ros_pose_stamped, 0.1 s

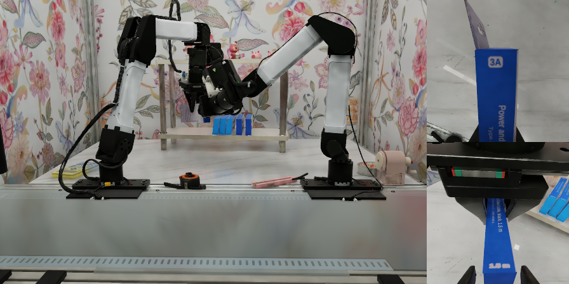R 229 59 189, 84 45 -31, 48 -87 5, 39. L 293 100 187, 10 7 -99, 52 -86 -1, 21. Camera -1071 -17 333, 98 4 -19, 4 -100 -1
right_pose: {position: {x: 0.2286, y: 0.0594, z: 0.1885}, orientation: {x: -0.779, y: -0.216, z: -0.575, w: 0.128}}
right_gripper: {position: 0.0394}
left_pose: {position: {x: 0.2935, y: 0.0999, z: 0.1867}, orientation: {x: -0.962, y: -0.267, z: -0.055, w: 0.020}}
left_gripper: {position: 0.0206}

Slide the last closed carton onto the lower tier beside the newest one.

right_pose: {position: {x: 0.2293, y: 0.0563, z: 0.1874}, orientation: {x: -0.781, y: -0.219, z: -0.573, w: 0.119}}
right_gripper: {position: 0.0291}
left_pose: {position: {x: 0.2903, y: 0.0929, z: 0.1867}, orientation: {x: -0.964, y: -0.259, z: -0.054, w: 0.015}}
left_gripper: {position: 0.0190}
